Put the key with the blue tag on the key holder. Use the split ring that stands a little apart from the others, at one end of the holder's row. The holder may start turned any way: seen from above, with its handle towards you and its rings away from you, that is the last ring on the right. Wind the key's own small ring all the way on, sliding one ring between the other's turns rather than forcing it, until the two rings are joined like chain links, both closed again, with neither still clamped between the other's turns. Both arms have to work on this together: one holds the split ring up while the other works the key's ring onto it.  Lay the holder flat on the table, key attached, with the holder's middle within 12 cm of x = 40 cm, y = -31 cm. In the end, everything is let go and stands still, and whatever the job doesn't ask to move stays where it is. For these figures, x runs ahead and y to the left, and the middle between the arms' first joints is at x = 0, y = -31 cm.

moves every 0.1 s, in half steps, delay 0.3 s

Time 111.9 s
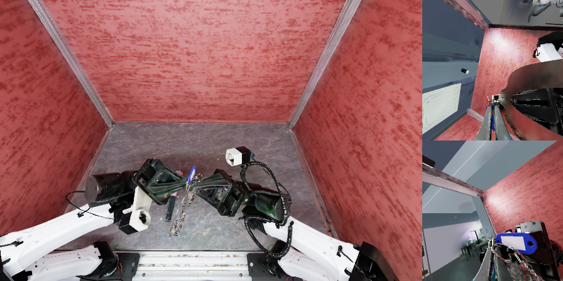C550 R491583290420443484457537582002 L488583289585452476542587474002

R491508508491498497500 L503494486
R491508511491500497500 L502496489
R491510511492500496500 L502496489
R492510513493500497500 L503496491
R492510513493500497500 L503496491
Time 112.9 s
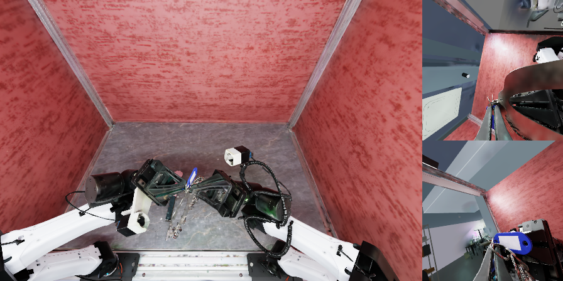C550 R491582288420443481453538580002 L488582287583452472542587476002

R492508513493504497500 L504496495
R492508513493504497500 L503496493
R493508515493504497500 L504496492
R491510516493504497500 L503496491
R491510516493504497500 L505496489
R491510516492504496500 L505496489
R491510518492504496500 L504496492
R489512520492504496500 L504496492
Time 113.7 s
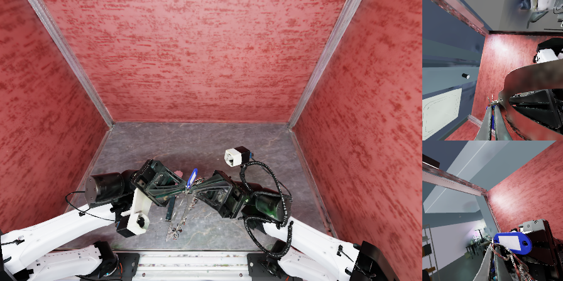C550 R491582288421442480453537580002 L488581287583452471543587476002

R489512520492504496500 L504498495
R489512520491504494500 L504498495
R488514521491504494500 L504498495
R488514521491504494500 L504498495
R488514521491504494500 L504498495
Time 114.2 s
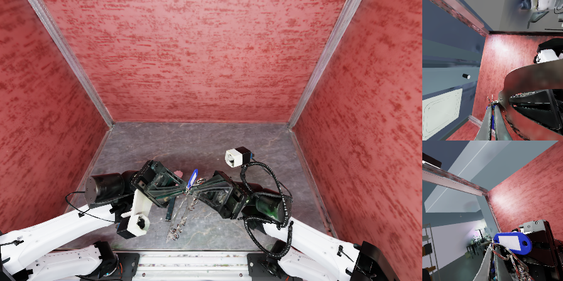C550 R492582287421442479452536580002 L489581286582451471543587476002

R488514521491504494500 L503498493
R488514521491504494500 L504498495
R488514521491504494500 L504498495
R488514521491504494500 L500500500
R488514521491504494500 L498502504
R488514521491504494500 L497504509
R488514521491504494500 L495506513
R489512520492504496500 L495508513498500501514
R491510518492504496500 L495506513497498502510
R494508516493504497500 L497508514497498502505
R494506516494506499500 L502512513493500505500
R496504515494506499500 L504514517493500505500
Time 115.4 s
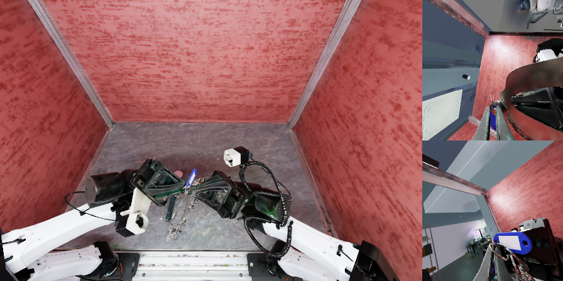C550 R491582288420443480453538579002 L487581287582451470544587477014

R497504514496506501500 L504512517492498506500
R497504514496504501500 L506512515492498506500
R498502511 L506512515492498506500
R498502511 L506512515492498506500
R498502511 L506512515492498506500
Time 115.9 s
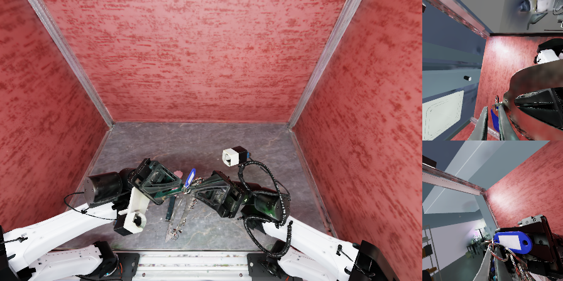C550 R490583288420444480453540579002 L486581287581451469544587478012

R498502511 L507510514492498506500
R500502510 L507510514492498506500
R500502510 L506510513493498505500
R500502510 L506510513493498505500
R500502510 L508510512493498505500
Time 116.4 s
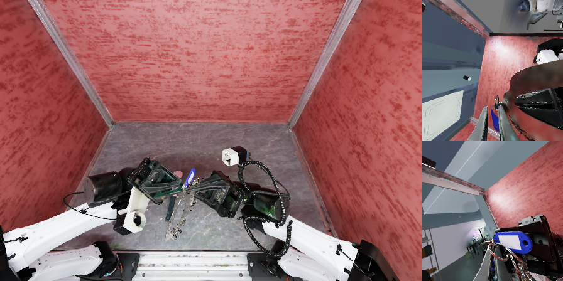C550 R490583289420444481453540579002 L486581287582451469544587477012

R500502507 L507510510493498505500
R500502507 L507510510493498505500
R500502507 L496516515487498509500
R500502507 L483522521481498515500
R502500506 L484522519481498515500
R504496499 L480524514480500516500
R511490495505502504500 L481522508481502515500
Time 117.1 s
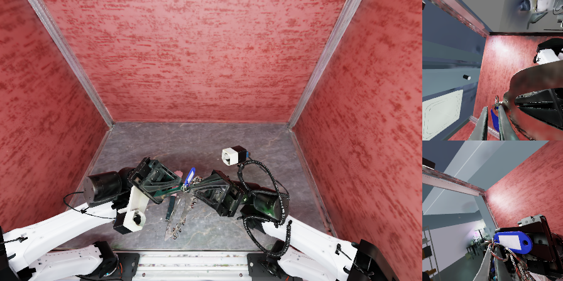C550 R489584290419444483454542578002 L485582289583452471542587475012

R512488492506502505500 L477524506483502514500
R515484490508502509500 L483520504488502511500
R517478483511502512500 L487524509486502512500
R519474482512500514500 L487524514486500512500
R519474482511500512500 L485526513484498511500
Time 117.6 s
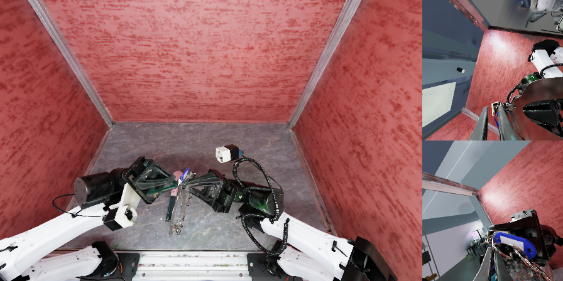C550 R487588293416448486457549576002 L481584290586456475536587467012

R517476483510500510500 L484524511485498510500
R513482486507500507500 L484524511485498510500
R507490493505500504500 L490522514487498509500
R501496497 L496520512488498508500
L498516508492498506500
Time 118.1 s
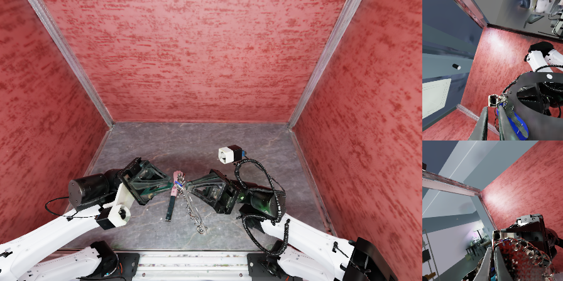C550 R489585291418445484455544578002 L479585291588458477532587462012

L498516508493498505500
L498514508493498505500
L500514510495496503500
L498512508
L499506506
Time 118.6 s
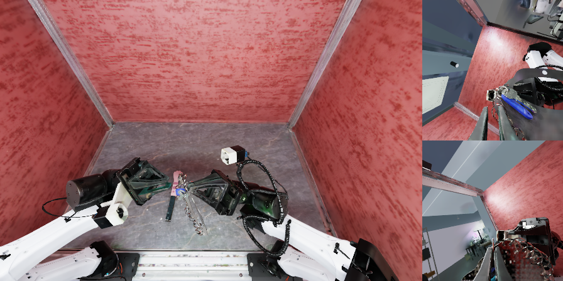C550 R489584291419444483455542579002 L478586291589459478530586459012

L498502504
hold
hold
hold
hold
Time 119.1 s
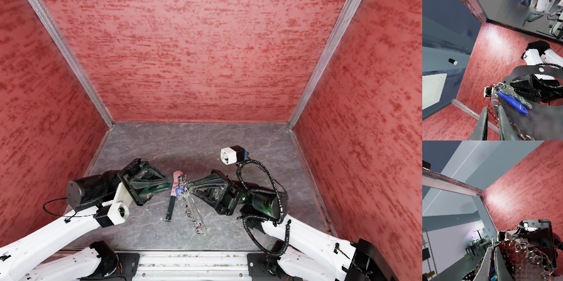C550 R489585291418445484455543579002 L478588292589460480529586458012

hold
hold
hold
hold
hold
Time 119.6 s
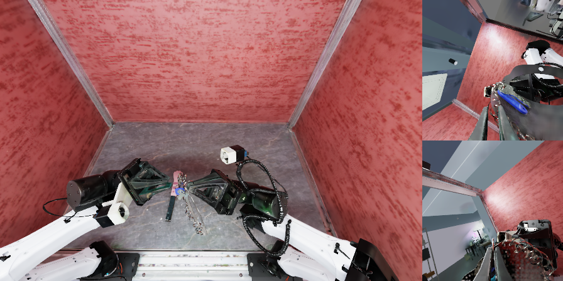C550 R489584291418444484455543579002 L478588292589460480529586458012

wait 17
L487494526493488500500
L471490554486476500500
L473490553484478501500
R493506529505514497500 L470492555480478502500
R485512559510526493500 L467494562475476503500
R484512562512528492500 L471494556477478501500
R482520573512532489500 L467492554476476500500
R483522577514534488500 L461492556474474498500
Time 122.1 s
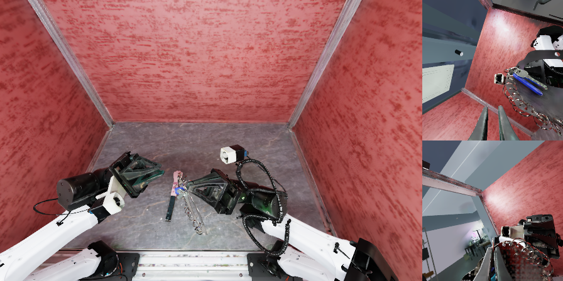C550 R489584292418445485457542580002 L472586300591458495536584460012

R486520571514532488500 L463492552477476499500
R486526575513532486500 L457492551478476496500
R490528580513534484500 L456494552475474495500
R492524576514532485500 L457494547478476496500
R494528579513532484500 L474494530483486497500
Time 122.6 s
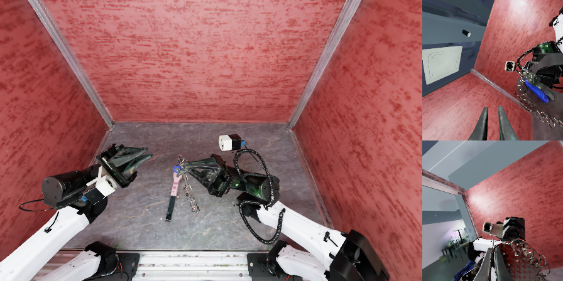C550 R486587306413451497476537590002 L464584311589458517545579459012

R495532581515532483500 L491496516489496498500
R497532577513530484500 L501498509493502500500
R498536582514530481500 L502496503
R501536582512532479500 L502496503
R503534583514530481500 L502496503
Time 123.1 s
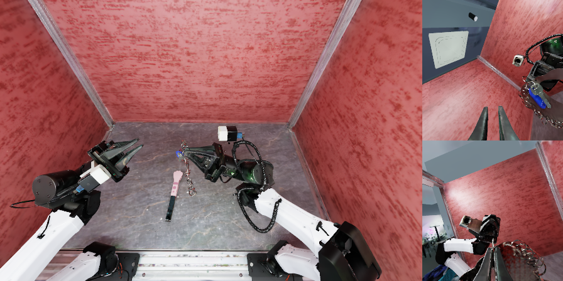C550 R484592321409459511498531595002 L458583317585458532552574458012

R506540583514530478500 L503494501
R507546588513530477500 L501492497
R509546586513530477500 L502494496
R510548585510528476500
R512552584509528474500
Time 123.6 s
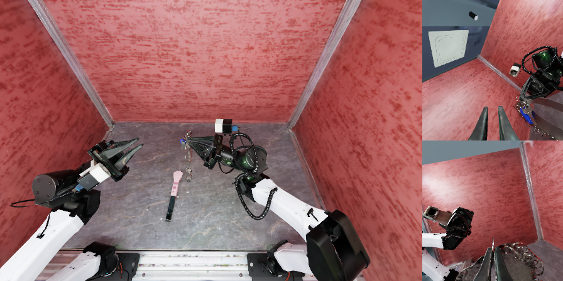C550 R484600337408471525519522596002 L458583317585458532553573457012

R512556584509526474500
R510542561508520480500 L502500496
R511546558507518478500
R512548560506518477500
R512554570506518474500
